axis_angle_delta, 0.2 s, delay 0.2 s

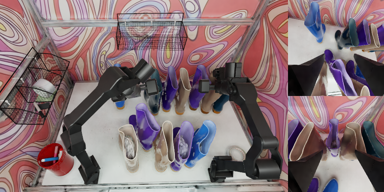R 351 -304 288, 76 0 -65, 0 -100 0, 86. L 257 72 345, 58 -13 -80, 5 -98 20, 76. Camera -208 43 874, 64 0 -77, -1 -100 -1

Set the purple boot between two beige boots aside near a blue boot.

right position: 0.0 0.0 0.0
left position: -2.0 -1.4 -4.0; rotation: 0.63 0.62 0.47 7.3; gripper: 7.6
